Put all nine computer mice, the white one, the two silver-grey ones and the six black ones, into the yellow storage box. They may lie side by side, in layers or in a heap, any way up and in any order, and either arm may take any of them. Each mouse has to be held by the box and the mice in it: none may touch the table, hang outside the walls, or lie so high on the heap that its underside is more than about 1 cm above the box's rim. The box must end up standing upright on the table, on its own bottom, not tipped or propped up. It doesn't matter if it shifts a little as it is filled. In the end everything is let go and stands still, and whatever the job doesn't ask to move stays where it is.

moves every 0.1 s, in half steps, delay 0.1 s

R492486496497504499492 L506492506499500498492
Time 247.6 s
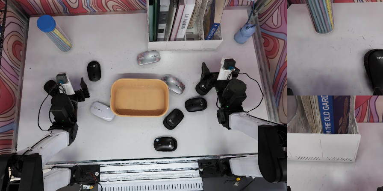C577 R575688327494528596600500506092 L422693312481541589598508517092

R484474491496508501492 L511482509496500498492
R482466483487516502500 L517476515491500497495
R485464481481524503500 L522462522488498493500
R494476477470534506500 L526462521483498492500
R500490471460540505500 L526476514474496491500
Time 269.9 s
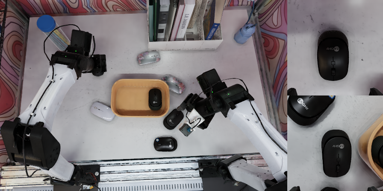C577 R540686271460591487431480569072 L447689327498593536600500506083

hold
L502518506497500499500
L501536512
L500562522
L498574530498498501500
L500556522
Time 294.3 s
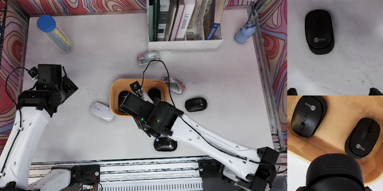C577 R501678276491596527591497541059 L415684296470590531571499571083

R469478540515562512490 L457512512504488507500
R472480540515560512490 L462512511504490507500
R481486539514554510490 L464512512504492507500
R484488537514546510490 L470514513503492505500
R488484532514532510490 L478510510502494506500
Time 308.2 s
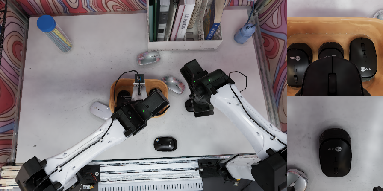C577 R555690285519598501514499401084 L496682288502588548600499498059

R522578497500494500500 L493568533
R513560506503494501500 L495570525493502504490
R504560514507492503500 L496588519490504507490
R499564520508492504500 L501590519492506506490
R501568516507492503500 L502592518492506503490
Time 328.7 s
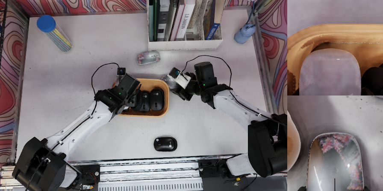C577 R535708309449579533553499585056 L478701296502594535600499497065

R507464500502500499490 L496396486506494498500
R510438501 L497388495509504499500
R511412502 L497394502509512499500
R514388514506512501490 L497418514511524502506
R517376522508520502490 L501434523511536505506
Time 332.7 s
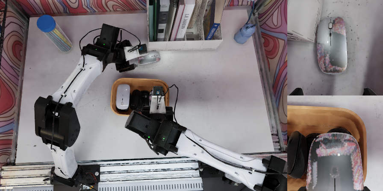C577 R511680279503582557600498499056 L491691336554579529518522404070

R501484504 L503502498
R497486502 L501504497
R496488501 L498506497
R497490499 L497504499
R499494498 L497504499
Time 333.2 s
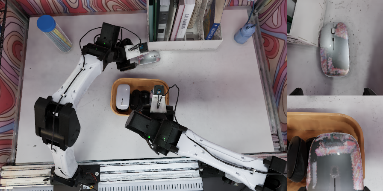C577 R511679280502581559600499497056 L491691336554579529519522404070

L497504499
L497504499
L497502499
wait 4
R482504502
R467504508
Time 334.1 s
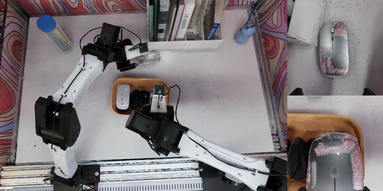C577 R511678280502581559600500497056 L491691336554579528519521404070

R443518519499500498490
R431538529497502495490
R448544523494502492490
R460554527496502493490
R468560528
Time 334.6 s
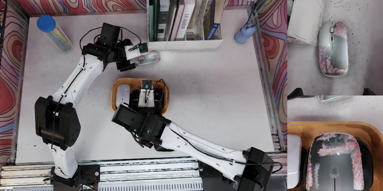C577 R501680285503581559600500496056 L491691336554579528519521404070

R475566531
R482572531
R487560523
R490556514500496500490
R492550506
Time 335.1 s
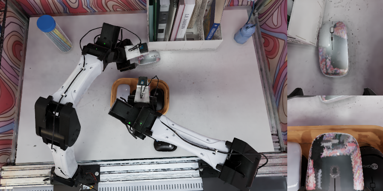C577 R498687290503580560600501494056 L491691336554579528519521404070

R496546501
R497540499496496498490
R501536497495496496490
R502538496496496493490
R502534496496496493490
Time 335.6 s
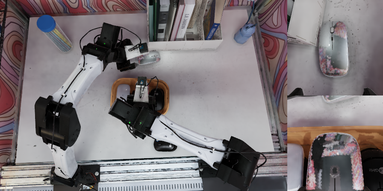C577 R497689291502580561600502494056 L491691336554579528519521404070

R501532494495498496514
R501522494496498498509
R498510497497498499508
R499504498
hold
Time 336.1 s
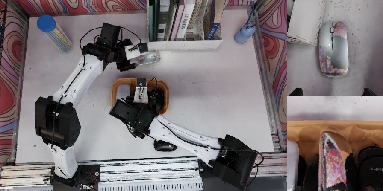C577 R497692291502580559600500496065 L491691336554579528519521404070

hold
hold
R500474493503502501500
R498448489505504504500
R500418478505504504500
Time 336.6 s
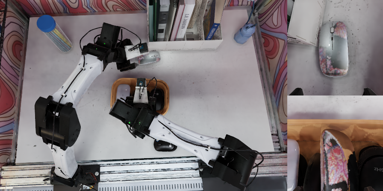C577 R498693290503581559600499496065 L491691336554579528519521404070

R501390473507506507500
R506388458506490508500
R517396450503478505500
R532420447501464502520
R537446444498454497520
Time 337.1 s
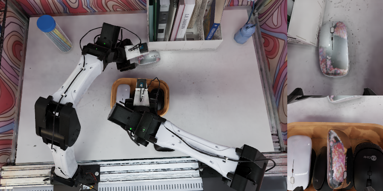C577 R498677284496580560600503503073 L491691336554579528519521404070

R538468441496448493511
R527472443496444498500
R523476444497442499500
R522480442498440501500
R523482441499440503500
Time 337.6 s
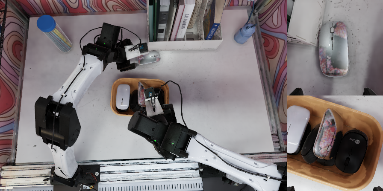C577 R508676274484584552594498533084 L491691336554579528519521404070

R526486442501440504500
R526488442499440506500
R526490442499438506500
R526494442499438506500
R530498444501440504500
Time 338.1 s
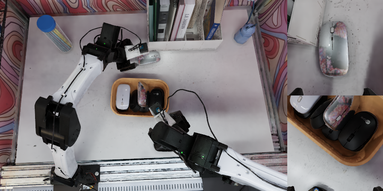C577 R517677262468586540577499564084 L491691336554579528519521404070

R529502442499440503500
R527504443499438503500
R527510443498438501500
R533516442499438498500
R531518441498438497500
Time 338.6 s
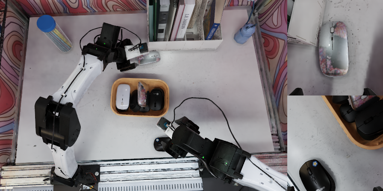C577 R525680254457586527552499586084 L491691336554579528519521404070

R529518442498436497500
R524520446496436498500
R521522448496436498500
R513512458496450501500
R507510460497454502500
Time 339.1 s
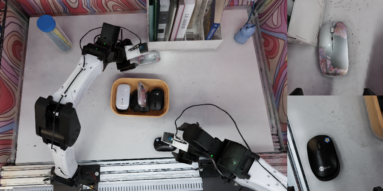C577 R530685247456589510521499598084 L491691336554579528519521404070

R503510465497456502500
R502510467497462502500
R497510473497474502500
R493510478498482504500
R488510482496488505500
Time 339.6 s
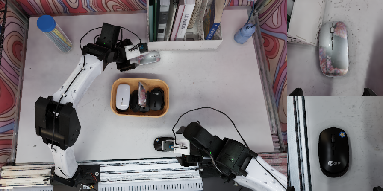C577 R531689244456590502504499600084 L491691336554579528519521404070

R487506487497492507500
R482502491498494508500
R478500493499494510500
R478498493499496510500
R483496492499496510500
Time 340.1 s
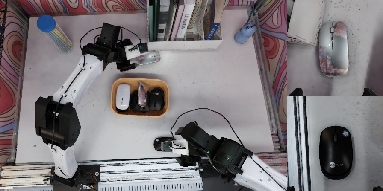C577 R530691243456590501502499600084 L491691336554579528519521404070

R484492491499496510500
R487490492498496508500
R489490491498498508500
R491490489497498507500
R492490491497498507500
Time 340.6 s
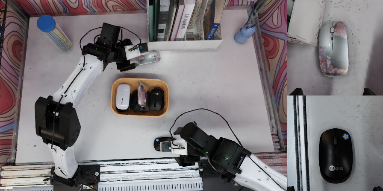C577 R529691243455589501501499600084 L491691336554579528519521404070

R494492494
R496496498
hold
hold
hold
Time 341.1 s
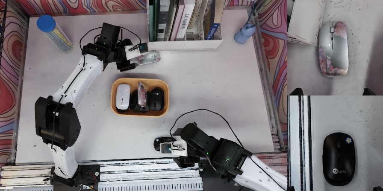C577 R529690242453588500500500600084 L491691336554579528519521404070

hold
L510512501
L523524502
L536542507
L551556512498498501500
L553560518498494501500
L550554524502492499500
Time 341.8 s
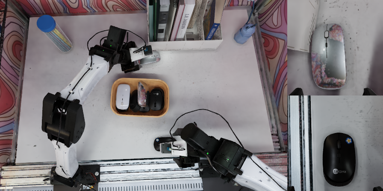C577 R529690242453588500500500600084 L498700336554580526517519403070

L537542526503490498500
L528532527505490497500
L519520526505492497500
L514512522505494497500
L510510515503496498500
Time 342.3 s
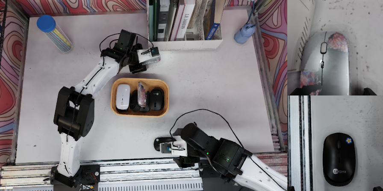C577 R529690242453588500500500600084 L502707340553580528520520404070

L508506512
L509504511498496497500
L510506508491498497500
L512512499479498494500
L512518489468498492500
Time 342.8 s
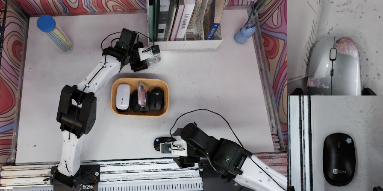C577 R529690242453588500500500600084 L504708343554579529521520404070

L508520476464500493500
L507520467461500492500
L503514465469500494500
L502512470477500494500
L501510476485500496500
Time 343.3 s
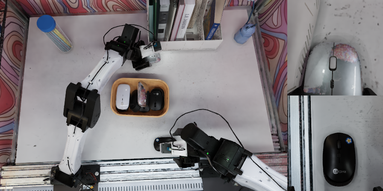C577 R529690242453588500500500600084 L506710341556581517522506403070

L501508483488500496500
L500508486491500497460
L501506487491500497460
L501506490493500497460
L499506491494500499460
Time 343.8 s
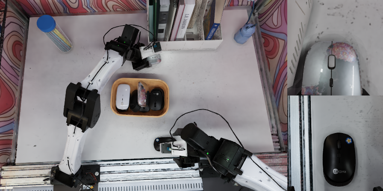C577 R529690242453588500500500600084 L506710340557581515522503402056

L498506494496500501460
L497508495
L498508497
L486484497500500500490
L476460497504502499490
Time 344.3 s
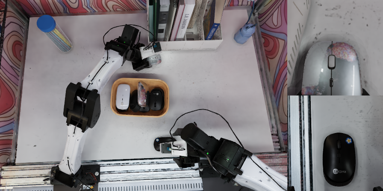C577 R529690242453588500500500600084 L506710339558580514522501402056

L459436489
L443416483504502502490
L436394473507486503490
L444372470513470501490
L457362457516460499490
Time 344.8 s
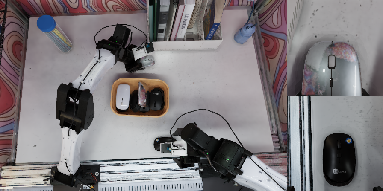C577 R529690242453588500500500600084 L495705332555583510528493404056

L467360462523452499490
L475376462522450497490
L477396458521448498490
L485418474519458497490
L481428472518456498490
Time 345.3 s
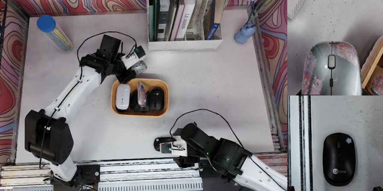C577 R529690242453588500500500600084 L489690318549584524552494415056

L481428467519454497490
L482432469518460498490
L483424463522458497490
L483420463524454496490
L481434467521460498490
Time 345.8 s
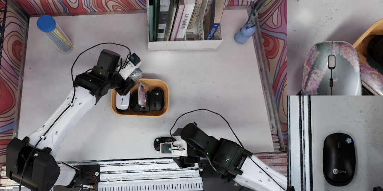C577 R529690242453588500500500600084 L485685306541584534570494429056

L478434464521454498490
L472438458519446499490
L473452467517456501490
L473450463516452499490
L470454465517446501490
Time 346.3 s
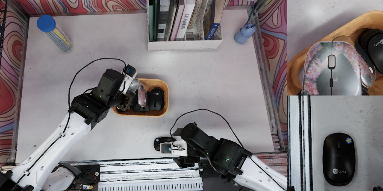C577 R529690242453588500500500600084 L484679295533584544584496446056

L467462472516452502490
L470462469516450502490
L466466477517448501490
L465470483516452502490
L466474482516448502490
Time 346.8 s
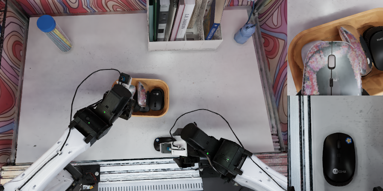C577 R529690242453588500500500600084 L482678286519585550595498468056

L466474489516446502490
L471474496517454501490
L472478509517466501490
L477480520519476499490
L481486522517484501490
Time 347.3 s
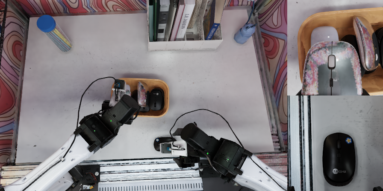C577 R529690242453588500500500600084 L479679283508585552599498488056

L484488523518488502490
L488490525518492502490
L493492529520492501490
L493486529519494499490
L492482527519494499490
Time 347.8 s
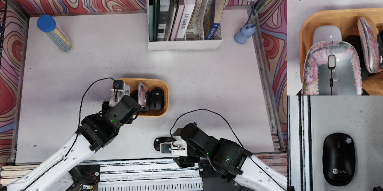C577 R529690242453588500500500600084 L479681283506585552599499490056

L492476524519494499490
L493476522517494501490
L492478520518496502490
L492478520518494502490
L492480517516496502490
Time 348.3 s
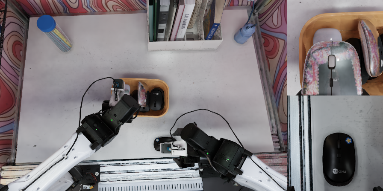C577 R529690242453588500500500600084 L478681285506584554600499492056

L493480512513496501490
L496482508509498499490
L497488502
L500494500
hold
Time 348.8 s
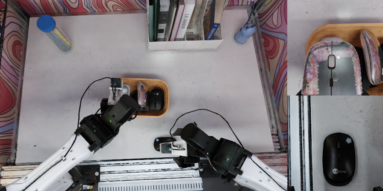C577 R529690242453588500500500600084 L477678287505580559600499494056

hold
hold
R494518499499498498500 L499514503497500502490
R489536498497498495500 L497524509
R475558502 L498542518495498503490
R461568507 L499558527495498503490
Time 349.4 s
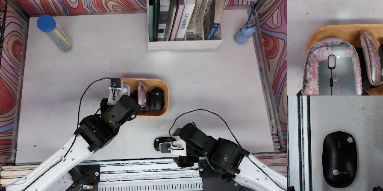C577 R528695242455589498499502600084 L477680287504580560600499494056

R463546510 L503550522495500503490
R459538515506500508500 L506548523
R452530522509502513500 L511546527499500498490
R457536519507500510500 L511550527
R464534514506502508500 L511552524
